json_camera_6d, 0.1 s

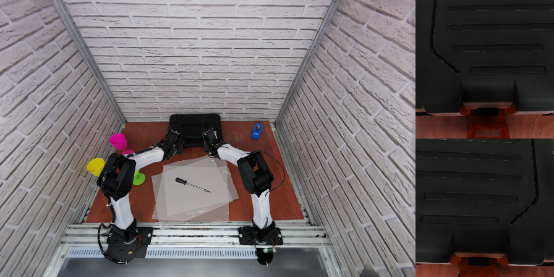R 29 40 1013, -3 -9 100, 100 -3 3, 56. L -200 51 999, -4 -7 100, 100 -1 4, 56. Camera 891, 1 -63 -78
{"right": {"position": [0.029, 0.040, 1.013], "rotation": [-0.027, -0.996, -0.089, 0.999, -0.030, 0.032], "gripper": 0.056}, "left": {"position": [-0.200, 0.051, 0.999], "rotation": [-0.006, -0.997, -0.074, 0.999, -0.009, 0.035], "gripper": 0.056}}

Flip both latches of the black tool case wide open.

{"right": {"position": [0.029, 0.040, 1.013], "rotation": [-0.027, -0.996, -0.088, 0.999, -0.030, 0.032], "gripper": 0.056}, "left": {"position": [-0.201, 0.051, 0.998], "rotation": [-0.005, -0.997, -0.078, 0.999, -0.008, 0.037], "gripper": 0.056}}
